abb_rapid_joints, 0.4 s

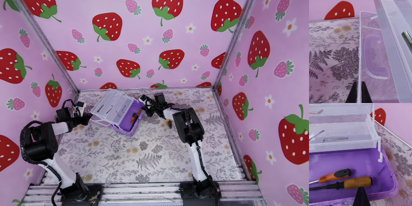R joints 23 127 82 10 -33 -22, 492 -3 86, 43 76 -48, 87 -49 2, 0. L joints 20 108 54 11 38 21, 455 356 79, 75 -38 -54, -38 -92 12, 7. Camera -121 -100 900, 63 2 -78, -2 -100 -3
T_ROB_R: MoveAbsJ [23.2,127.1,81.8,10.1,-33.3,-21.9], vmax, fine, tool0;
T_ROB_R: g_MoveTo 0.0;
T_ROB_L: MoveAbsJ [19.7,107.7,54.3,11.4,37.6,21.1], vmax, fine, tool0;
T_ROB_L: g_MoveTo 6.6;

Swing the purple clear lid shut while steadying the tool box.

T_ROB_R: MoveAbsJ [23.2,127.8,81.7,9.4,-33.3,-22.2], vmax, fine, tool0;
T_ROB_L: MoveAbsJ [11.9,92.6,49.7,11.4,19.8,33.9], vmax, fine, tool0;
T_ROB_L: g_MoveTo 0.0;
